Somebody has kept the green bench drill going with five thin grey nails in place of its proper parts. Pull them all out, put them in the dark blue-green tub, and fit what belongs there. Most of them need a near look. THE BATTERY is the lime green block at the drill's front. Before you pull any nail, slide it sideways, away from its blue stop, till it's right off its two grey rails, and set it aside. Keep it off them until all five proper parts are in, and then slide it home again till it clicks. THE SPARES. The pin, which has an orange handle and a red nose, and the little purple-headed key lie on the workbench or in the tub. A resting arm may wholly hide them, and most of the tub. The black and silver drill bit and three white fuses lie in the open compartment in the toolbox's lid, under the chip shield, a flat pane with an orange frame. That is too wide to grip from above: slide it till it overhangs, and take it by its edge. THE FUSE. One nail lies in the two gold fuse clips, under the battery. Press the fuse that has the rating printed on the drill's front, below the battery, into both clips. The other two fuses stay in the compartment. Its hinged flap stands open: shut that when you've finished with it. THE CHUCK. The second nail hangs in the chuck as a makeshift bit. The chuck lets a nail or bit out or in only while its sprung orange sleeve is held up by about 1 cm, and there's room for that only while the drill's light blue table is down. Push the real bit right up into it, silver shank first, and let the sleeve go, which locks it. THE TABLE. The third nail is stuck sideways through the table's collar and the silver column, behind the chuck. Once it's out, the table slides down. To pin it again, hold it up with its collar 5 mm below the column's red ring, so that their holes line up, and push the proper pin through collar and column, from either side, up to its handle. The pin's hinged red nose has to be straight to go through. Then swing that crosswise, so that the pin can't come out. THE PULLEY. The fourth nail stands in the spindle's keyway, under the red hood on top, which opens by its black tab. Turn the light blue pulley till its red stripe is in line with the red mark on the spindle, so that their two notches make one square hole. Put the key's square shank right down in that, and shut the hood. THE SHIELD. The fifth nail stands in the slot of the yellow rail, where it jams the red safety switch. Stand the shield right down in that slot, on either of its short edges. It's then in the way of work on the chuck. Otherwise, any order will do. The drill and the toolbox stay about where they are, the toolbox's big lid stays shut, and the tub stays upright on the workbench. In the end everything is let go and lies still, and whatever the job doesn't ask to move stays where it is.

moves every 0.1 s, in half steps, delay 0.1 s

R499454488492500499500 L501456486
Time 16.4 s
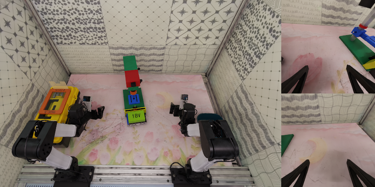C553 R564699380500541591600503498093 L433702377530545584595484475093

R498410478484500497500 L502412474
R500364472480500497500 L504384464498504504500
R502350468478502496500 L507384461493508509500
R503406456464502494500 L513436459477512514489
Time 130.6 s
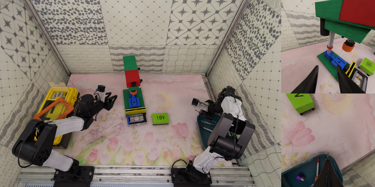C553 R597693358477592531541480589002 L459677382555527579584488446042

R591504478493504462499 L427480487473490516500
R579524487496504468499 L423480483473488516493
R566544493498502472499 L418484480469488516493
R550550497499502480499 L427484481473490514500
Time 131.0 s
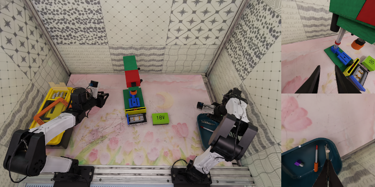C553 R608696355491595528539477589002 L447675382546543577588486456033

R534570498497502486499 L426480479475490516494
R524584504499502492499 L428482477473492516494
R517588507 L430480477477492516500
R515576509 L422478477475490516500
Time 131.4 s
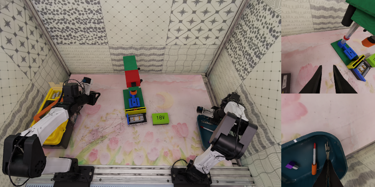C553 R609707353494596526538479590002 L435673382537557573592485465028

R517558513504504494499 L418486474471490516500
R517542513504504494499 L428492477473492514500
R515530509502504496499 L426500477471492514494
R512522505 L422504473467490516494
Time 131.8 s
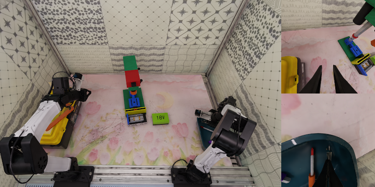C553 R610713354495596527538477589002 L423670381529568567595486473025

R508518501 L428502475471490516500
R506516500 L422498475471490518500
R506518498 L418500472467488518500
R506518496 L424500475471490518500
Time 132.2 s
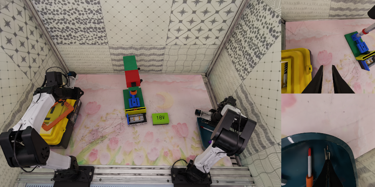C553 R611713355496596528538475589002 L412670380522579557597487481023

R504516496498502500515 L428500473473490518495
R504510496498502500515 L434500470473492516495
R504502500500502498511 L428498473473490516500
L430496475475490516500
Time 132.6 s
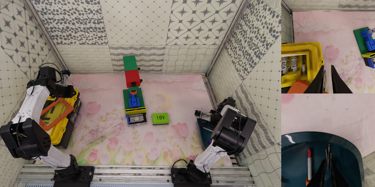C553 R611715354496596527538476589015 L401670380514587547599490489018

L448498474481494513500
L458496473483496513500
L462496477485496513500
L461492481487496513500
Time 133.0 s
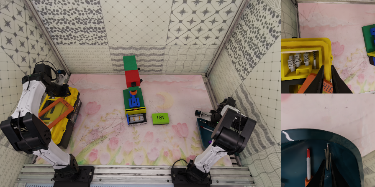C553 R612715354497596527539476589015 L395670378509592539600493493018

L465494482489496511500
L467494482491496509500
L471494482491498509500
L471492484491498509500
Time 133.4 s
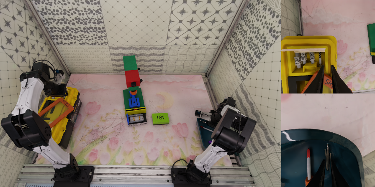C553 R612715354497596527539476589015 L391670378507594535600495496018

L471492484491498509500
L471492484493498509500
L477492484495498508500
L483492483497500508500
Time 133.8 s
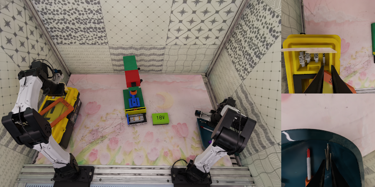C553 R612715354497596527539476589015 L389670378505595531600496497018

L487492487498500506495
L489490489498500506500
L489490489498500506500
L489490489498500506500
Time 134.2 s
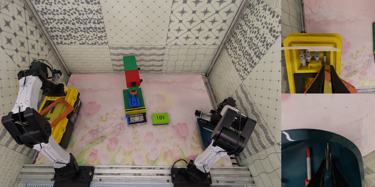C553 R612715354497596527539476589015 L388670377504595531600496497014

L489492491
L493492492
L496492496
L500492498
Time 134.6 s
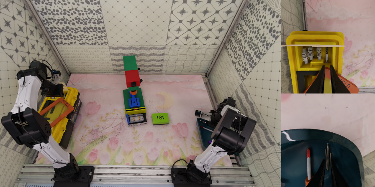C553 R612715354497596527539476589015 L387670376502596529600498497014

L500492500
L500492500
L502492500
L502494500
L502496500
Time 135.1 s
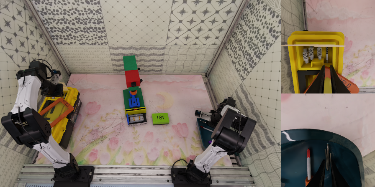C553 R612715354497596527539476589015 L387670376502596529600499497014

L502496500
L502496500
L502496500
hold
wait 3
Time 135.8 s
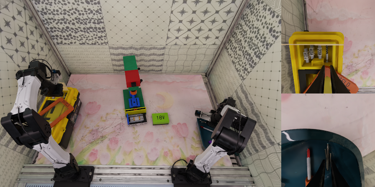C553 R612715354497596527539476589015 L387669376502595530600499497014

hold
L503504508498500502500
L503508514496500504500
L501510518494500506500
L502518522491498509500
L502530522486498507500
L501542520484498505500
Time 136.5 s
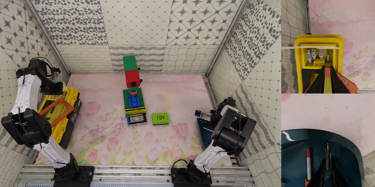C553 R612715354497596527539476589015 L387667378498595531600503497014

L499542514484498503500
L499538508486498501500
L498536506486498499500
L500540506486498497500
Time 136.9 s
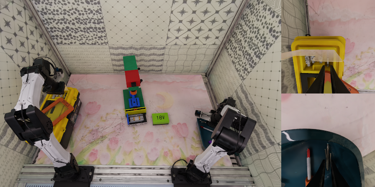C553 R612715354497596527539476589015 L387670380497596528600504497014

L502538506488498497500
L502534504488498499500
L502528502490498499500
L502528502490498499500
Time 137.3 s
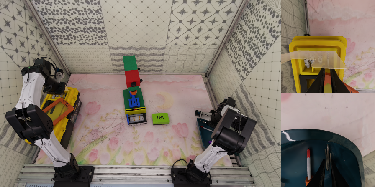C553 R612715354497596527539476589015 L387671380497596526600504497014

L504528504492500499500
L504528504492500499500
L502524504492500499500
L502518502
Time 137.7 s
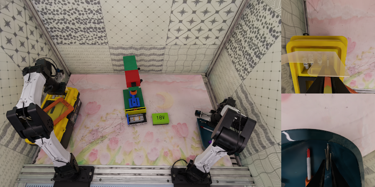C553 R612715354497596527539476589015 L387674380497597524600503497014

L500508500
hold
L500494500
L500494500
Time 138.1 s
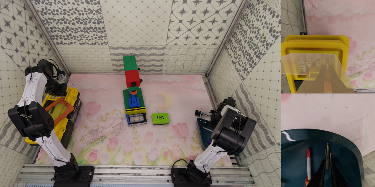C553 R612715354497596527539476589015 L387675380498598522600503497014

L500496500
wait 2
L500504500
L502510500498500498500
L502516500496500498500
L502522500494500498500
L500526500492500499500
L500530500492500497500
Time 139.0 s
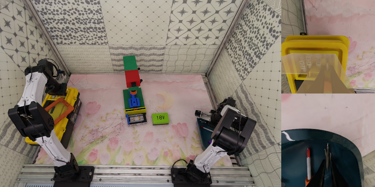C553 R612715354497596527539476589015 L387676380498598521600503497014

L500528500492500499500
L500522500494500498500
L500516498
L500514498
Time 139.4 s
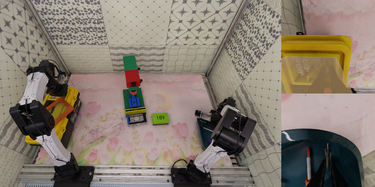C553 R612715354497596527539476589015 L387678381498598519600502497014

L500514498
L500514498
L500514498
L500512498
L500512498498500498486
L502508498498500498486
L502508496
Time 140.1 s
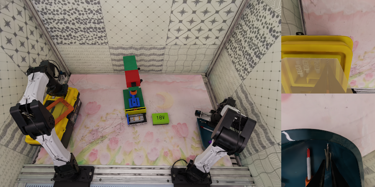C553 R612715354497596527539476589015 L387678381498598519600503497000

L502510496
L502510496
L500510496
L502510496
L502510496
L502510496
L500510496
L502510496
L502510496
L502510496
L500510496
L502510496
L502510496
L502510496
L502510496
L502510496
L502502500498500500500
L502494502502500500500
L502494504502500500514
L502494506502502500513
L502498506502502500510
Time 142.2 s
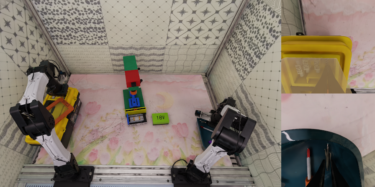C553 R612715354497596527539476589015 L387678381498598519600502497012

L500498504
L498502504500500500500
L498506504
L500508504498500500500
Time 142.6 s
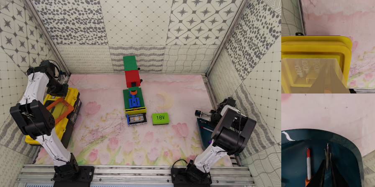C553 R612715354497596527539476589015 L387678381498598519600502497012

L500512504
L500508504
hold
hold
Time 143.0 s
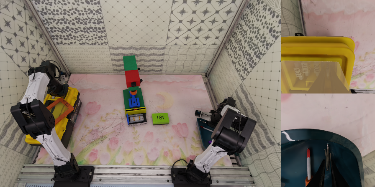C553 R612715354497596527539476589015 L387680382497598518600503497012

hold
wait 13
L504502500498500498487
L504502500498500498487
L502500500498500498495
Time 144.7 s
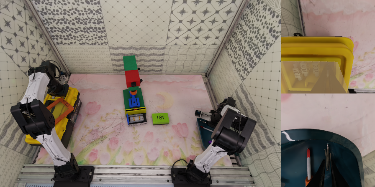C553 R612715354497596527539476589015 L387680382498598518600502497006

L502500500498500500495
L500500500498500500495
hold
R500480500 L502490502502500500495
R500460498 L504480502506502502495
R502440500 L508470501510502501495
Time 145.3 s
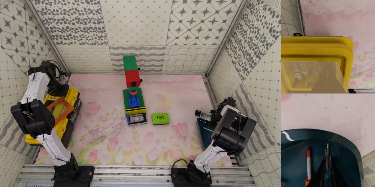C553 R611714354497596527539476589015 L387680382499598518600502497006

R504424504 L510462501512502503495
R502414504 L512452501514504505495
R498410498 L514442501516504505495
R496422494 L514438501518504505495
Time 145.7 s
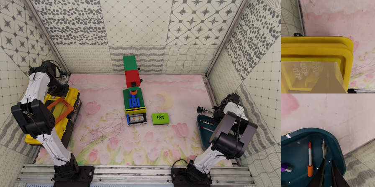C553 R612701355499596529538473588015 L387680382497598518600503496006

R475430490502492506500 L516422501524504504495
R455436485506486506500 L520404501528504504495
R427454483515478509500 L520408501528504504495
R411468484523472508500 L516420501524504502495
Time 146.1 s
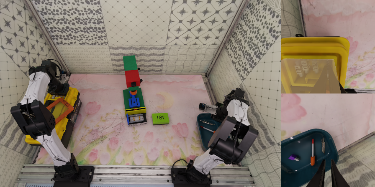C553 R609690354498594533535469588015 L389676381496598521600505495006

R417492488519472511500 L510434501522502500495
R419498494521470511500 L519428485528508494495
R420496501527470510500 L530414468537512485495
R428496503527474508500 L534410464539514483495
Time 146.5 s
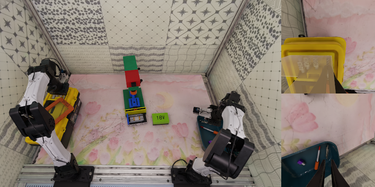C553 R596690349489591540524464590015 L389674381496597526600505495006

R428490505529472508500 L559420460530518476495
R430488509531472508500 L569442461520518475495
R428490505529472508500 L576464467514518473495
R424490503531472508505 L584474466510518471495
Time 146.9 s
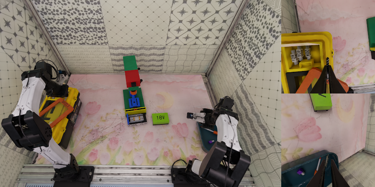C553 R584690347481585548514454588015 L398670373511595529599492490006

R424486505531472508505 L592470468508520469495
R424488505531472508500 L596468467508518469495
R424486505531472508500 L598468465508516467495
R424488503531472508500 L598472463508514465495
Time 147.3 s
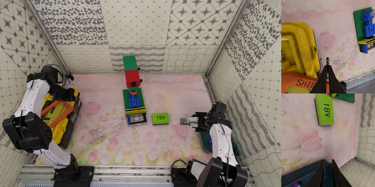C553 R573689345472578556503443582020 L410674368526594522596477482006

R426486503529474508500 L596470465508514465495
R426486503529474510500 L596470467508514463495
R426484503529476510500 L596470467506512464495
R426484503529476510500 L596472467506512464495
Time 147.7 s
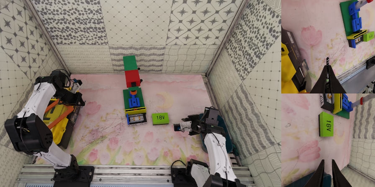C553 R561689343462570560493433574020 L424677362542590513590462479006

R424482503529476512500 L596470469508512463495
R426482503529476512500 L596470471507512461495
R426482503529478512500 L594468473509510461495
R426480503529478512500 L594468473509510459495
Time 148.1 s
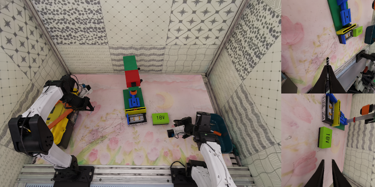C553 R549689341451561562485424563020 L437680355555584503582447477006

R426476505531478510500 L594468473509510459495
R430476507531480510500 L595468475509510459495
R432476507531482510505 L595468477509512457495
R434476509533484510505 L595468477507510455495
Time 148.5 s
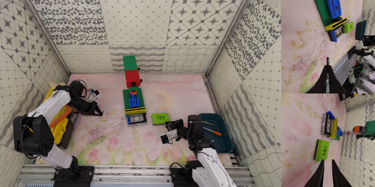C553 R537689338439552560479416551022 L450684349567574495572434477006

R434474509533484510500 L593466480507510455495
R435470511533484510500 L595466477507510455495
R433466511535484512500 L597468479507510453495
R433466513535484512500 L595468479505510454495
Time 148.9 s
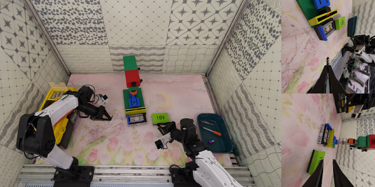C553 R526688336429542557476410537024 L464686343576563486560423478006

R430470509535484512500 L595468481505510454495
R431466511537484513500 L595468483503510452495
R429460511537484513500 L593472484501510452495
R429456511539484515500 L593474484499512452495
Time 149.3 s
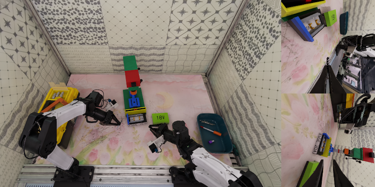C553 R514690334422536551473407525024 L477689337584550479546414480006

R428454509541484515500 L591470486501512452495
R434450509541486517500 L587466488503512452495
R451452509535490516500 L568460495505508458495
R471454512527496514500 L545452507510504465495
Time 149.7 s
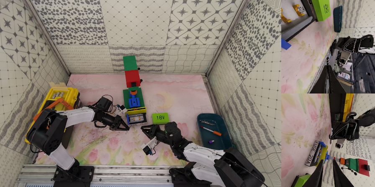C553 R504690333416529545473404512024 L488693332589536472533407485006

R485458515521500513500 L525446514514502473495
R479468519515502511500 L515446513514504477495
R472482524511502507500 L511452507513504481495
R473482522511502507500 L508456503513506483495
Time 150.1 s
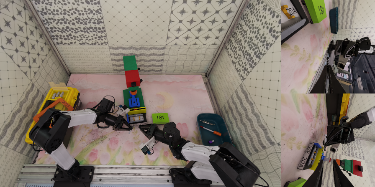C553 R502689334415526545475404508024 L490692333591532473529406485006

R470472528513504509500 L508456503513506483495
R468462530515504511500 L506460504513504485495
R466466530513504511500 L506466504511504489495
R476468526511504511500 L504472504509502491495
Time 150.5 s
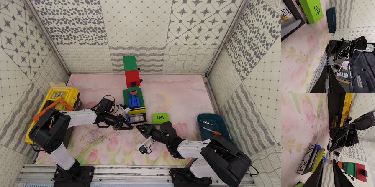C553 R499690336415526546474404507024 L491689333592528472524405482006

R478470524511504511500 L502482504508500495495
R478470524509502511500 L502490504
R474472524509502509500
R472472524509502509500
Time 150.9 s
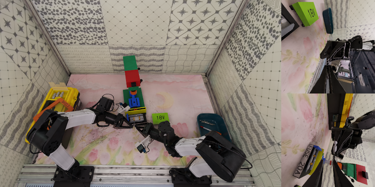C553 R497690337415525546475403507024 L491686333592527473521405479006

R475472520509502509500
R481474517509502509500
R483472517507502510500
R483472515507502510500
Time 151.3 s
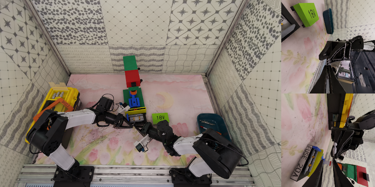C553 R496690338415525546475403506024 L491687334592527473522405479006

R483472515507502510500
R483472515507502510500
R485470513507502510500
R487470511509500509500 L502498494
